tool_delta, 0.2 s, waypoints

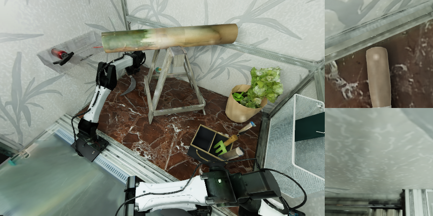R 329 550 20, 75 58 -30, -46 14 -88, 46. L -256 709 939, -42 74 52, 81 4 59, 49. Camera 782, 0 78 62, 100 0 0

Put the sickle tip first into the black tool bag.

R500500500500500500501 L502504533504506487499
